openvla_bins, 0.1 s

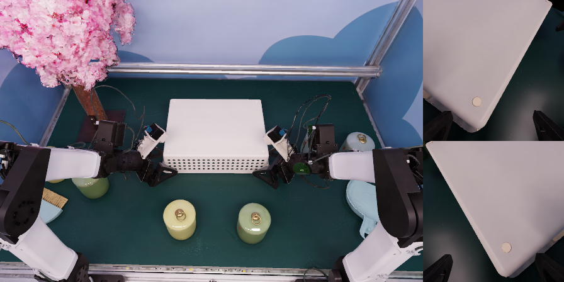R 158 66 820, -72 5 69, 56 -55 62, 94. L -133 64 813, 75 9 66, 53 52 -67, 94. Camera 751, 0 -60 -80

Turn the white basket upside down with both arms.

134 129 125 128 127 128 255 122 129 126 127 129 128 255
